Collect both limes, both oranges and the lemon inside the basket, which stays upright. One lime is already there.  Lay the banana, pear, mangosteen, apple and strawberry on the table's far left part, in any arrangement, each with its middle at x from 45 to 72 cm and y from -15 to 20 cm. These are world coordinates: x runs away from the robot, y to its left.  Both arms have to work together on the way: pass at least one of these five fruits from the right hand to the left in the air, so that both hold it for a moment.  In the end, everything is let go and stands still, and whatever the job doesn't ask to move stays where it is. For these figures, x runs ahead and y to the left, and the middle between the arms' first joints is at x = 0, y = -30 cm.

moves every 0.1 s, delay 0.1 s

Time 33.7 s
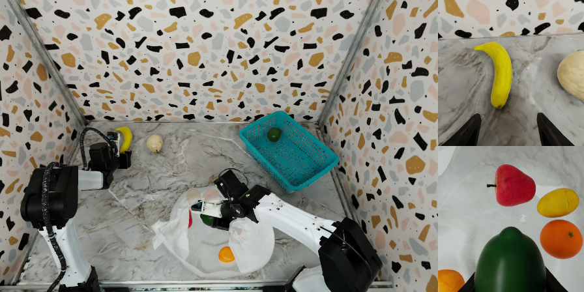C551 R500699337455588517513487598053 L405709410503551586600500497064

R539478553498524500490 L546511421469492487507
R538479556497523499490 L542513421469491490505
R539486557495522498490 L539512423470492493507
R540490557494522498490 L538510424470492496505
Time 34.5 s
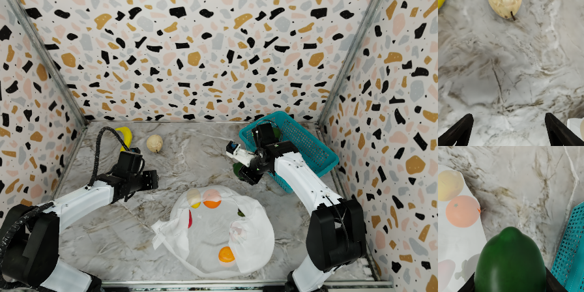C551 R527686374469589534558490581053 L438702372510582557599485506081

R542495557496517500490 L528495433476497511507
R543497557497516500490 L525495432476498515500
R543499557498515500490 L525495434477499519506
R542501558498514500490 L523498436478500522500
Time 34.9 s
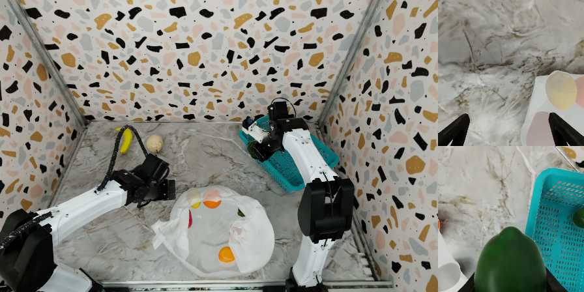C551 R540681393475589538572491569053 L455696356508590543599490504089

R540504556500513501490 L522504442481502524500
R539508554500512501490 L520505446484503525500
R532515543500509501490 L518505457489504522500
R526519536499507500490 L516505466492504520500
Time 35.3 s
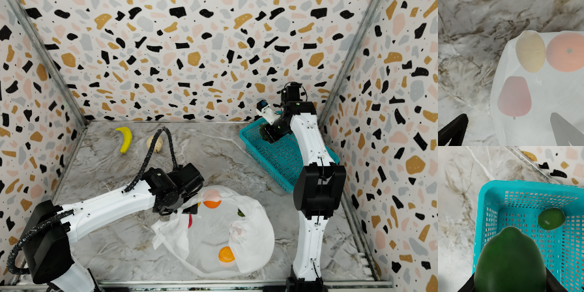C551 R552680413480587544580489559053 L472693342499595531600503496092

R516522522498504500490 L508509478494503516500
R509520515498502500490 L503511487496503513500
R505516508 L492511492496501511500
R505510507 L486509493497501510500
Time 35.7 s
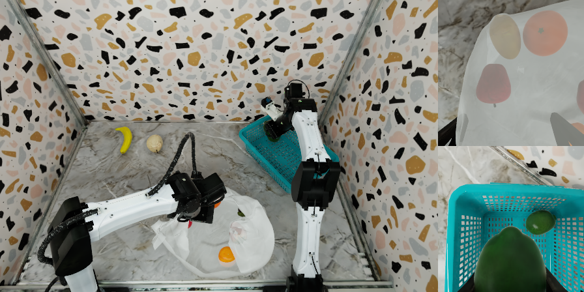C551 R556684419481588544582490556053 L481694337495596529599508490092

R505508507 L484507493497500510500
R505508507 L484507493497500510500
R505509507 L484507493497500510500
R505509507 L484507493497500510500
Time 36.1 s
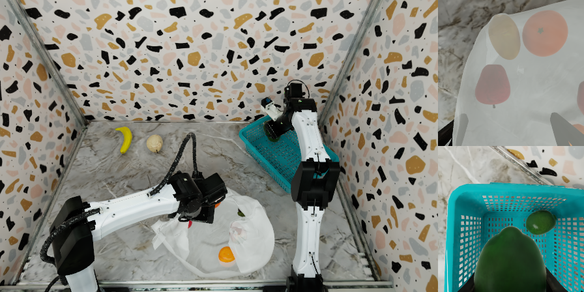C551 R556684419481588544582490556053 L481694337494596528599509490092

R504509505 L486506493497500509500
R503506503 L490504494498500507500
R502502503 L493502496499500504500
R500500502 L496500498
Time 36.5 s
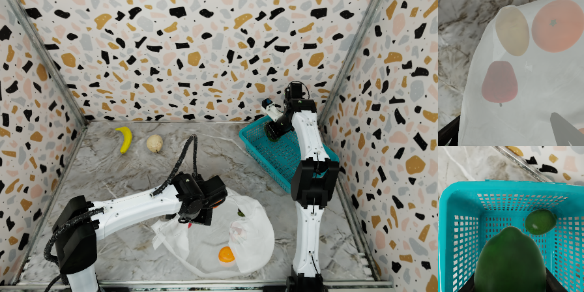C551 R557686420482588543583490555053 L479696336488596527598515490092

R500500502
R500500502
hold
hold
